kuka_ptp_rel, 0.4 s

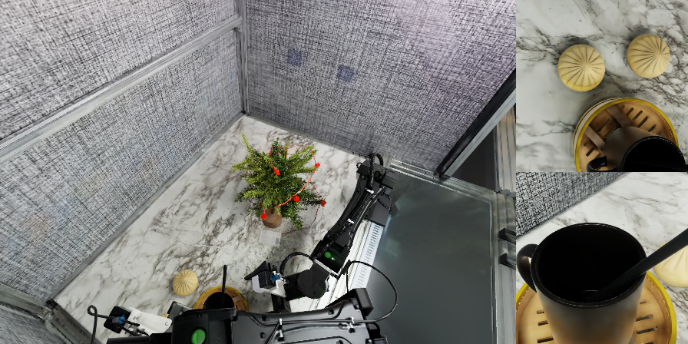R joints 82 129 95 7 41 18, 191 278 154, 74 58 -34, 62 -79 0, 94. L joints 38 84 97 -82 22 22, 270 438 295, 50 -9 -86, 16 -97 19, 55. Camera 82 435 864, 33 -57 -75, -87 -50 0

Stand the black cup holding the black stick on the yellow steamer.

END
